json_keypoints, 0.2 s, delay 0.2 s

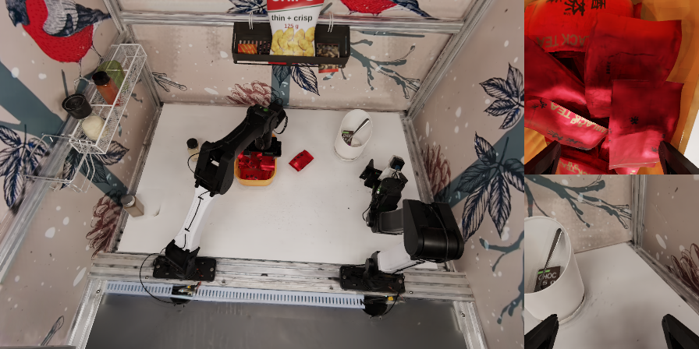R 362 -359 133, 94 -28 -17, -30 -95 -8, 85. L 426 75 71, 8 4 -100, 3 -100 -4, 83. Camera -188 40 974, 51 3 -86, 6 -100 0
{"right": {"points": [249.0, -325.0, 153.9, 378.0, -309.1, 137.5, 346.5, -408.9, 128.9]}, "left": {"points": [416.8, 70.4, 190.3, 427.6, 23.8, 68.9, 424.3, 126.5, 72.7]}}

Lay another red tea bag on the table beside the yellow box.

{"right": {"points": [249.0, -325.0, 154.0, 378.0, -309.1, 137.6, 346.5, -408.9, 129.0]}, "left": {"points": [416.0, 66.1, 185.5, 426.5, 23.3, 64.0, 424.3, 119.4, 68.0]}}
